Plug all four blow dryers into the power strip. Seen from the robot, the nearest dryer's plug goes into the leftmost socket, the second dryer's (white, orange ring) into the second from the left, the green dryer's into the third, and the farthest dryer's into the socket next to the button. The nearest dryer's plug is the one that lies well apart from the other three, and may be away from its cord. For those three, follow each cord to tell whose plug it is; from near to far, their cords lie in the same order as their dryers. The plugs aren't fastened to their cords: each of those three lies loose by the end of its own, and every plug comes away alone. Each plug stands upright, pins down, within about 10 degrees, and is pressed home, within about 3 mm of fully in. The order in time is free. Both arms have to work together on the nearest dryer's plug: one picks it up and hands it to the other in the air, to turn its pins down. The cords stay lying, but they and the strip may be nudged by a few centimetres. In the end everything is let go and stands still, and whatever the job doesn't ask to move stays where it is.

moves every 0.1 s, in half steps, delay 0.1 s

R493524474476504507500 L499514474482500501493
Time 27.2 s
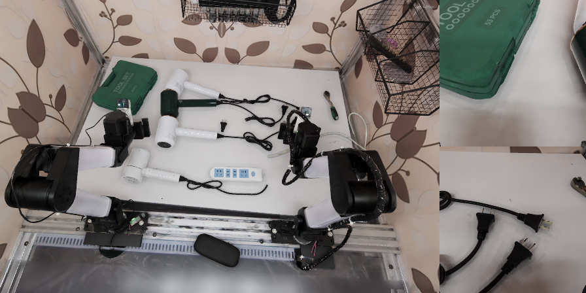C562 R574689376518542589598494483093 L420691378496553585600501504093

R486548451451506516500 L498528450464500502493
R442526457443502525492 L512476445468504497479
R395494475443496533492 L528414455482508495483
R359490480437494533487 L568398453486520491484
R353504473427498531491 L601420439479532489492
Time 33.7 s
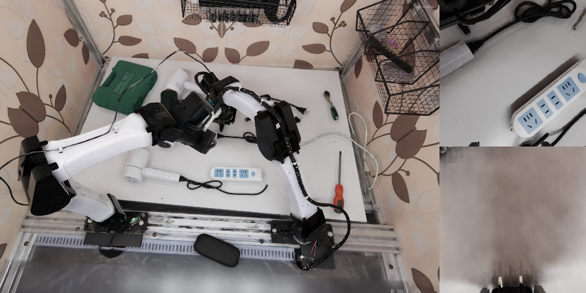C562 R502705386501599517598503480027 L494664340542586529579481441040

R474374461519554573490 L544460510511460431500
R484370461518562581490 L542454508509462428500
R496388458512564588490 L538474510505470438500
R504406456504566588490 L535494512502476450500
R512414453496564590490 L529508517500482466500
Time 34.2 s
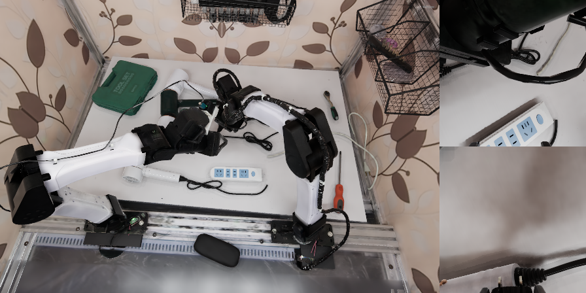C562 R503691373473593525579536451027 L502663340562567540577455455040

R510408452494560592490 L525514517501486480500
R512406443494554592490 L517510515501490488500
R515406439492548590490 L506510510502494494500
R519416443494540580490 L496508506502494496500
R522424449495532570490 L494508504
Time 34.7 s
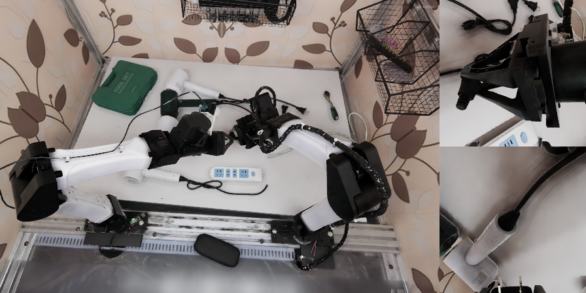C562 R513682358445577533532556424027 L507664341567560543574446460040

R514438463498522554490 L492512502
R509450476502514540490 L490512502
R498460490505506528490 L492510502
R494468496507502520490 L494502502
R490470500509500514490
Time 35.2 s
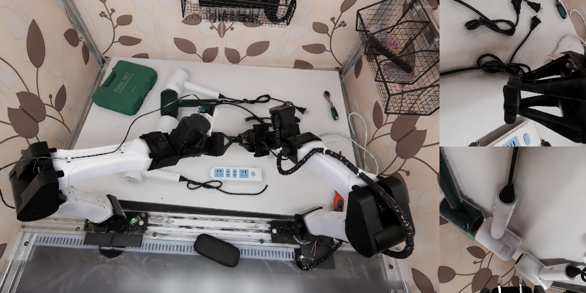C562 R518677352433564538507556418027 L506666342567560545575446461040

R492472502511500512490
R494472502512500509490
R494472502512500509490
R494476502510500508490
R496484502506500506490
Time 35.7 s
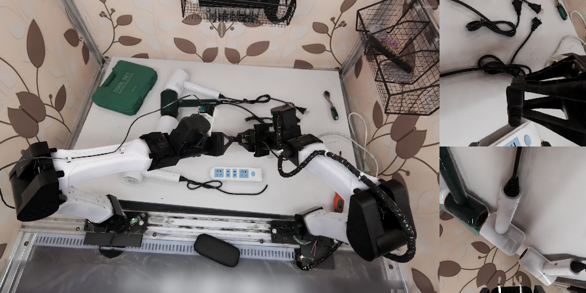C562 R517675352431561539505558419027 L506666342566560545575446461040

R498494502
hold
hold
hold
hold
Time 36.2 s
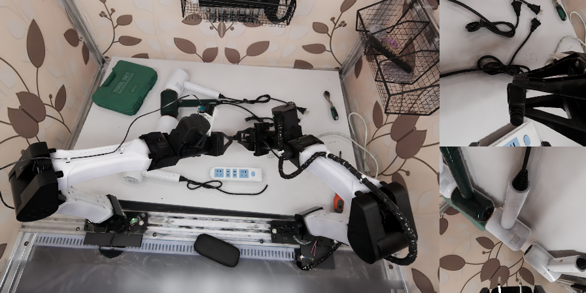C562 R517673352430558541504560420027 L506666342567559545575446461040

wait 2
L518506507504500496500
L535508518506498490500
L545522526506496492500
L549538530
L541542526500498500500
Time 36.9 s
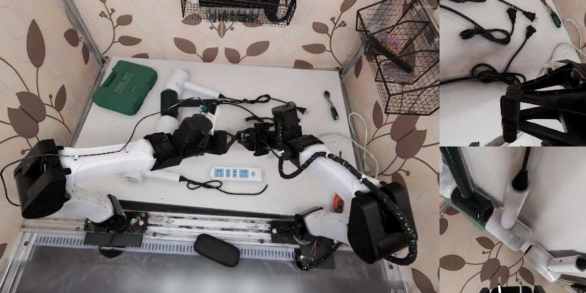C562 R517673352430558541504560420027 L510667344568556547573445460040

L537532526500498500500
L529510521
L525496517
L521486513
L519488513
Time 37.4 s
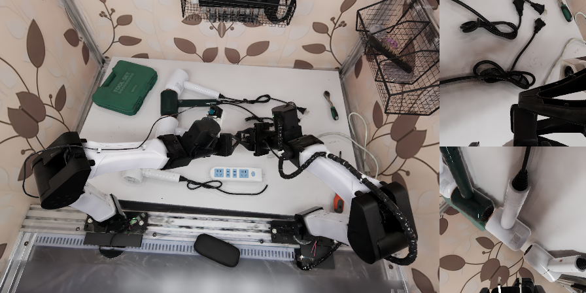C562 R517673352430558541504560420027 L513674346567558546574446461040

L517492511
L515494511
L512496509
L506500506
hold
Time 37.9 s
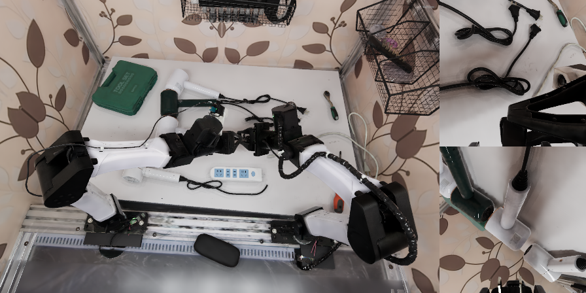C562 R517673352430558541504560420027 L515672347568557547574445461040

hold
L500502500500500500460
L500500500500500500460
L500500500498500500484
L498502500498500502487
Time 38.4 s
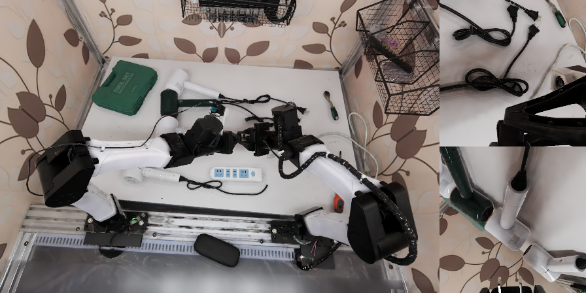C562 R517673352430559540504560420027 L515672347568556547573444461014

L498502500500500502487
L498502498500500502487
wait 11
R500508492498498498514 L494510498498500506490
R501512484494494496514 L490518494496502510490
R521512473493492488517 L467520475499510522490
R538510464497492482508 L450516458501520530490
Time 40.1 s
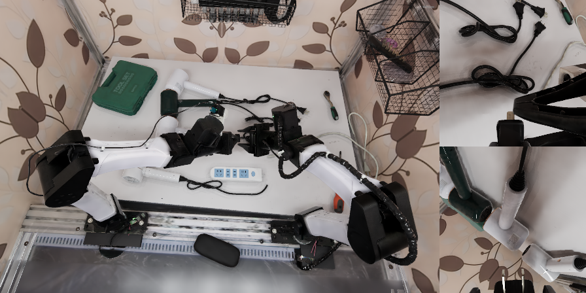C562 R517674351430560539505559419041 L514674347565560547576447462014

R576498489505496468511 L448500446510536544490
R603492517510500456508 L447488442516550551490
R624506553507500440500 L459494444517562559490
R629522566503498430500 L470500445515570563490
R629544568491490422500 L473506443513576563490
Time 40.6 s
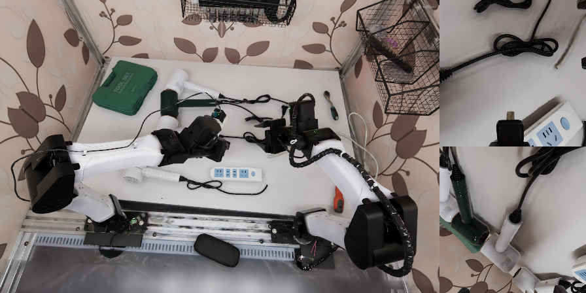C562 R534672355446571544515560422054 L505674341554574540578474443014

R633552562480486419500 L473518441509580566490
R635546560474480419500 L471530439503584568490
R637542558468476421500 L469536439499586568490
R631540560465472427500 L469530439495588564490
R627540564461472434500 L467526437491588560490
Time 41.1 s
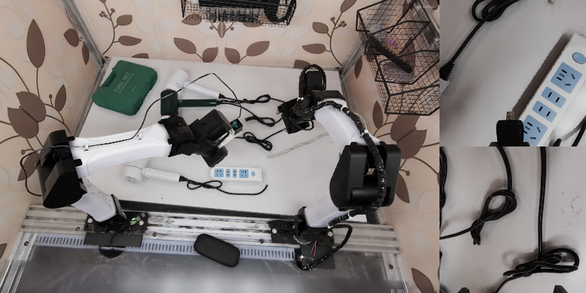C562 R558679373480592534543539419054 L501674335535590526549506413014

R609540563466476445500 L477524443488584553490
R593540560470480457500 L486522449486578547490
R563542531475484469500 L492550464480558541490
R543542512477488479500 L497576478474540539490
R524532491481494487500 L491584484475524533490
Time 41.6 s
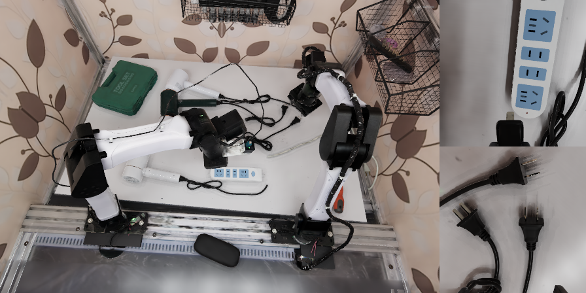C562 R575685389503598521560515421054 L500677331514598513506512401014

R516520489486496491500 L491574486477512525490
R512512491490498494500 L491538484483506513490
R510510494492500494500 L497512486486504503490
R508512494492500496500 L499502488488502499490
R508512494492500496500 L499502488488500499490
